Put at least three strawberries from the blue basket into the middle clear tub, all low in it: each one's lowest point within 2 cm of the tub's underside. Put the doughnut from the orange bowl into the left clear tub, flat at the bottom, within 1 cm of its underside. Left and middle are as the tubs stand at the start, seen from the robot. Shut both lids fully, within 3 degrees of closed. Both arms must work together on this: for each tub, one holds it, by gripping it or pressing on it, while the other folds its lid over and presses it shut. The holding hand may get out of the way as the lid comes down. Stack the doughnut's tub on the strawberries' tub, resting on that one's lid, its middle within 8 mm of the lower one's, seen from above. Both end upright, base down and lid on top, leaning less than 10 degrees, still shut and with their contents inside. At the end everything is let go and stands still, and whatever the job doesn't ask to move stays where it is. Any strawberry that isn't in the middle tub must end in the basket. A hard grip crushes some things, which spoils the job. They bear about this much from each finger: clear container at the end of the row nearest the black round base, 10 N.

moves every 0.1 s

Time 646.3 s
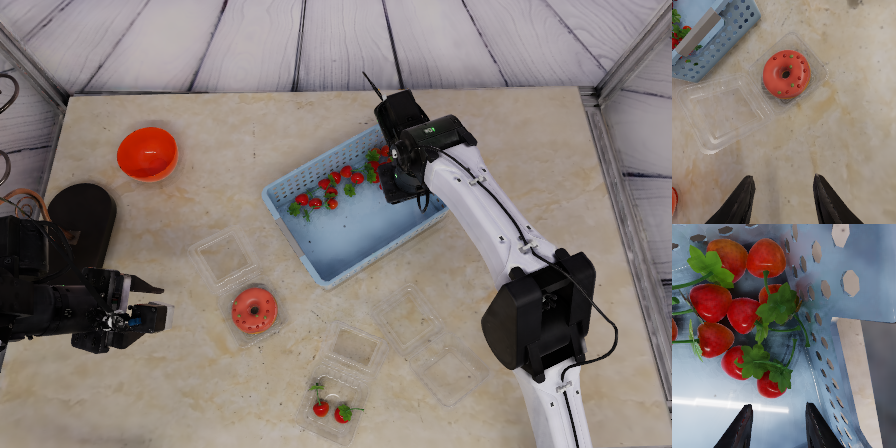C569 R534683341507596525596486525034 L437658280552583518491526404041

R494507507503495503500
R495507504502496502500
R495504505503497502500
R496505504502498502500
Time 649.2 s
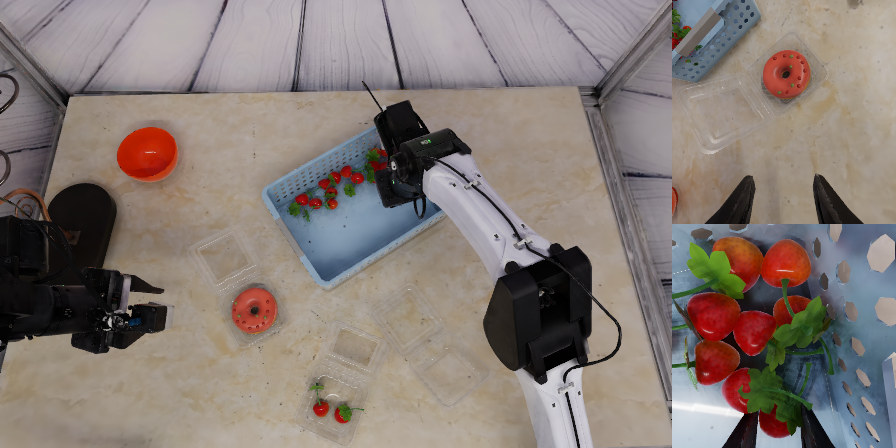C569 R532689342503596528595489529026 L437658280552583518491526404041

R501502499499500499494
R501502499500500499494
R501502499500500499494
R502501499500500499494
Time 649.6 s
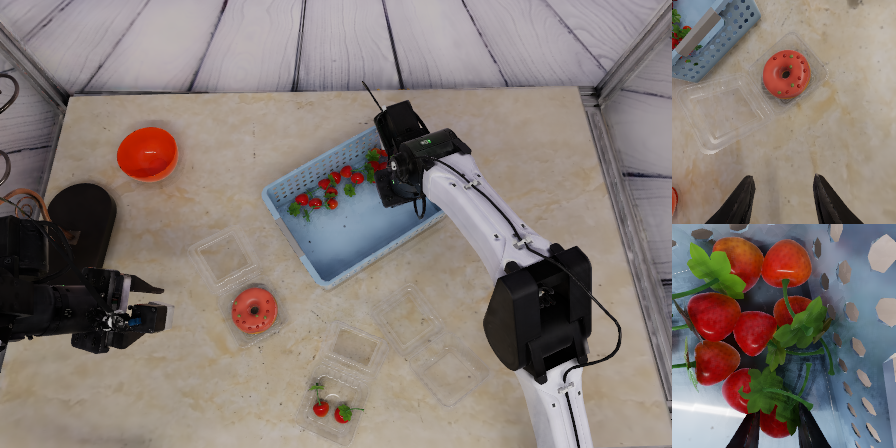C569 R532689342503596528595489529024 L437658280552583518491526404041

R502501499499500499495
R502502499499500499507
R501493496501500499500
R500484494503500500500
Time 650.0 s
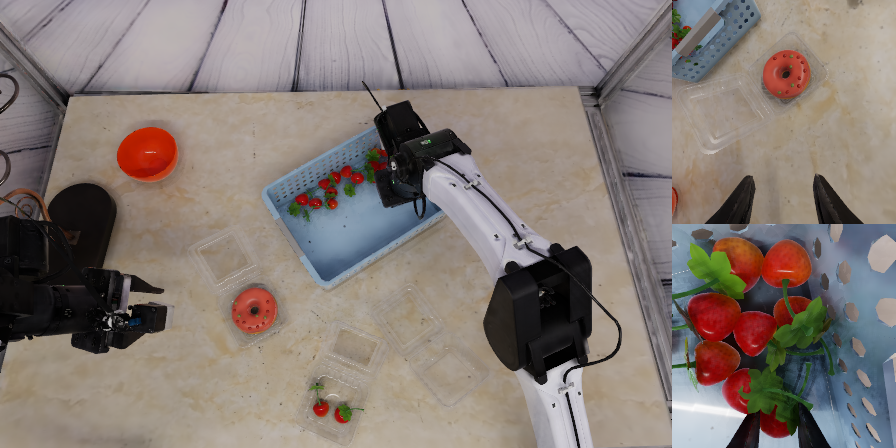C569 R532689342503596529595489529023 L437658280552583518491526404041

R499471490506500501500
R499457489508501502500
R494441486508499503500
R487424488510497505500
